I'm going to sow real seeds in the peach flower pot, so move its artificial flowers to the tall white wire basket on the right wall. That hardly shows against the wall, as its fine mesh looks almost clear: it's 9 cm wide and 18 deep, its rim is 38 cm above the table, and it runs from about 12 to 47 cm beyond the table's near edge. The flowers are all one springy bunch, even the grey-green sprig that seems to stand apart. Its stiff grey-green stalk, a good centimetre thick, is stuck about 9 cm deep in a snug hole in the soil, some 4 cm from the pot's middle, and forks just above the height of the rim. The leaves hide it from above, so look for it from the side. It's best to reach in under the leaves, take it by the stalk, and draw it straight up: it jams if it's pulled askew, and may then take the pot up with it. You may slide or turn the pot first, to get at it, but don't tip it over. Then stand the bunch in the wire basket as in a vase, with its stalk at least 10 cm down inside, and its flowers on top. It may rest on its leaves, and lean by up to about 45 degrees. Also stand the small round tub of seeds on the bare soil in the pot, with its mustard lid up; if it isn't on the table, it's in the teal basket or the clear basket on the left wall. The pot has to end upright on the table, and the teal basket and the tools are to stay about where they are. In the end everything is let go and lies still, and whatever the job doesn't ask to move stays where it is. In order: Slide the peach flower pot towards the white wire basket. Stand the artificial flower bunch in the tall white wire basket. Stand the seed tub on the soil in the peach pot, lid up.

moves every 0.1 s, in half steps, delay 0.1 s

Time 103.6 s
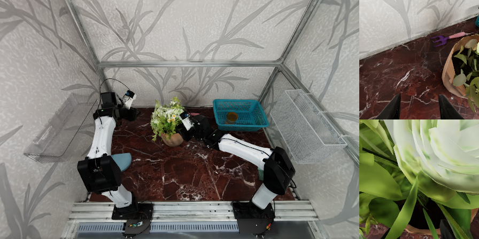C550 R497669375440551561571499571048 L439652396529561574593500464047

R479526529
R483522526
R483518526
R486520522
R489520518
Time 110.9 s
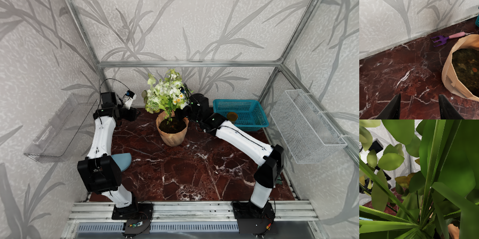C550 R486632384431527567569499572016 L439652396529561574593500464047

R509592510481506479490
R512544502490504488490
R510502500
R508486501
R506484501
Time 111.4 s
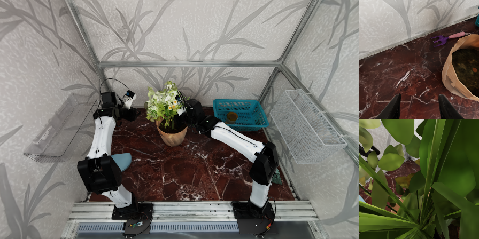C550 R486648385436541565570498571016 L439652396529561574593500464047

R506484499
R504484499
R502484498
R502484498
R503484496
R501486496
R501486496
R500492498
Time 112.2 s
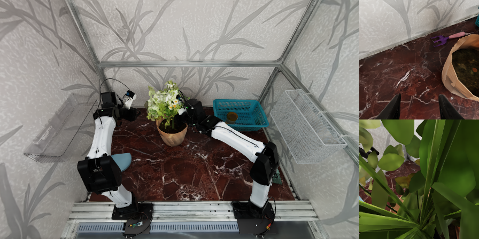C550 R487647385436541565571498571016 L439652396529561574593500464047

hold
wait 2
R506474491502500502490
R515448482504500503490
R527408470507500507490
R537376462510500510490
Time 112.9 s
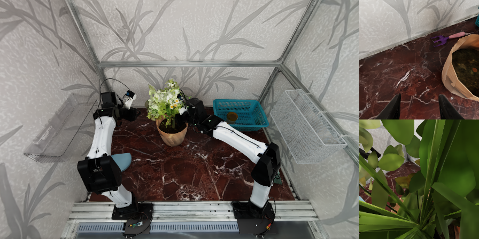C550 R488644384436540565571498571016 L439652396529561574593500464047

R552356456512504510490
R564360456511508508490
R599390464507520497490
R628420475500532488490
R653448485495544479490
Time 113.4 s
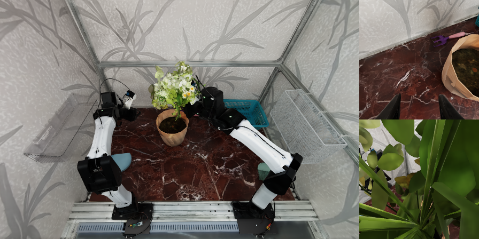C550 R500615376436528572574497567016 L439652396529561574593500464047

R664458491494550475490
R668464490493552472490
R670466490493554472490
R672470489491554472490
R673474485491554470490
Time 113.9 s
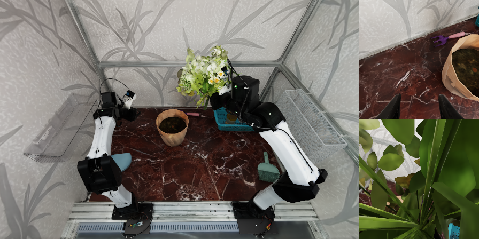C550 R531599374463530588590490542016 L439652396529561574593500464047

R675480483491556472490
R673488485489556472490
R670500489489558472490
R668506492486558473490
R665516498486560475490
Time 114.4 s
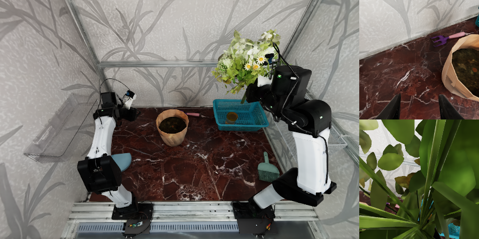C550 R567585370499527596598483506016 L439652396529561574593500464047

R665512498488560478490
R665514496491560480490
R665508494495558483490
R664500491500558486490
R661482493508556489490
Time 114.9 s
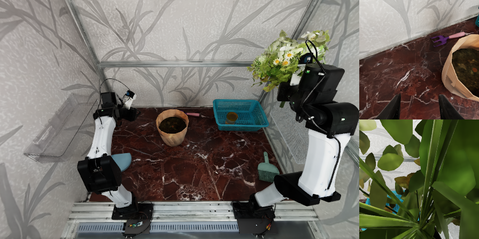C550 R604585368541528587590473466016 L439652396529561574593500464047

R642482502508542491490
R624490511505526493490
R595512526501508494490
R574532539
R548552541498488498490
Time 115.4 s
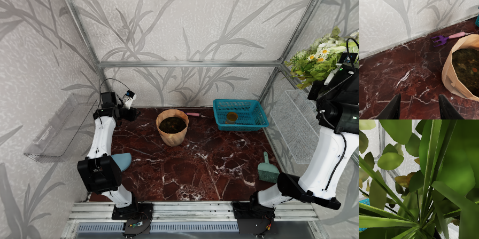C550 R634584363566523571575472440016 L439652396529561574593500464047

R531554534504488499490
R517564529506488503490
R514568527507490507490
R517576529506494511490
R517588529505496517490
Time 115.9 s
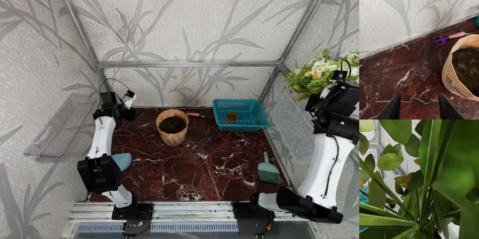C550 R640601364563530571577472443016 L439652396529561574593500464047

R517584531505496519490
R517578529505496519490
R514560527506496515490
R512552526506498515490
R508542526506498513490
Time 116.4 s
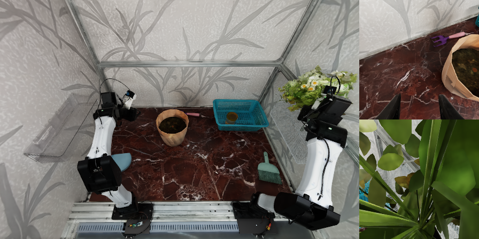C550 R643619366560539570580480443016 L439652396529561574593500464047

R508540524506498511490
R507528519505498507490
R506514515505498505490
R504500513
R502502513
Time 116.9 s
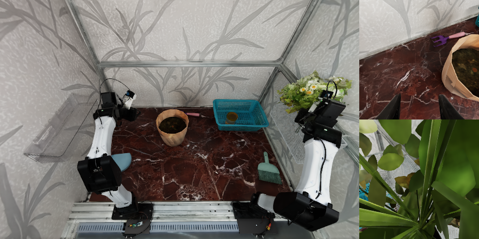C550 R644624368558540571581485443016 L439652396529561574593500464047

R502504513
R502506513
R502508511
R503510509
R503510509
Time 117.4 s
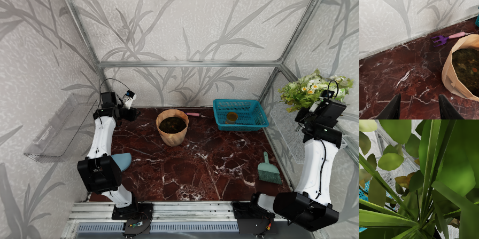C550 R644623368557539572581486443016 L439652396529561574593500464047

R503508507
R503508505
R502504502
hold
hold
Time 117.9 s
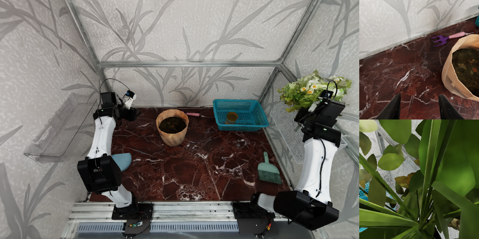C550 R644625369557540572581487443016 L439652396529561574593500464047

hold
R500500500498500500540
R500500500498500500540
R500500500498500500537
R498504498498500502509
R498504498
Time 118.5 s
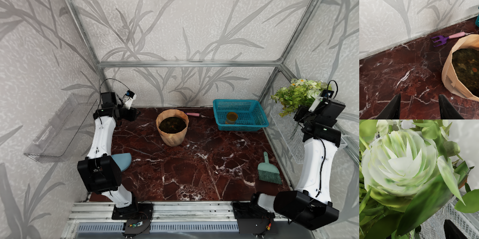C550 R645624369557539572581487443060 L439652396529561574593500464047

R498506498
R498506498
R498504498
R484502477
R467500458
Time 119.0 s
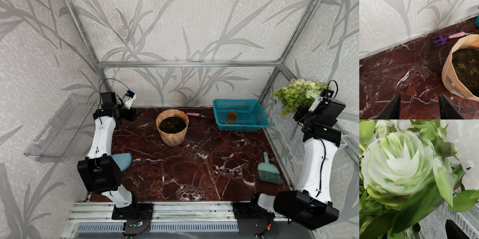C550 R645624369557539572581487443061 L439652396529561574593500464047

R445496428498500500508
R431492407498500500508
R426494400498500500509
R431500403498502502505
R448514422493504503500
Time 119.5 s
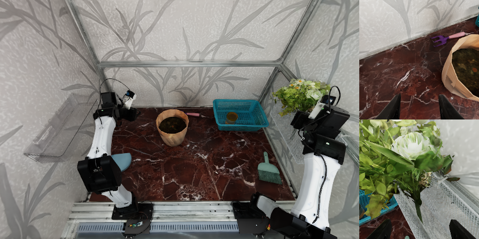C550 R633619355556536575582487445072 L439652396529561574593500464047

R465524443491506505500
R485526467489506504500
R497526483491506503500
R503520492493506503500
R503514494
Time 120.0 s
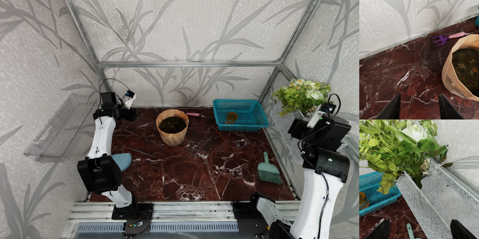C550 R627619346556538574582487445073 L439652396529561574593500464047

R503512496
R503510496
R502508498
R500506498
hold
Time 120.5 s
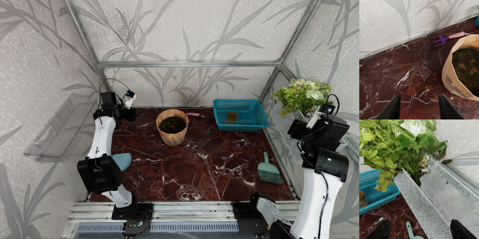C550 R627620346557539572581487443073 L439652396529561574593500464047

hold
hold
hold
hold
R477514516500488502521
R452528530497478506521
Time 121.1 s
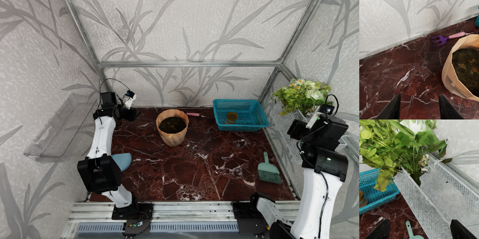C550 R627621346557540572581487444078 L439652396529561574593500464047

R414550554494460509511
R389556568496450513500
R378568583495446515500
R377570593495444517500
R392576609495452517500
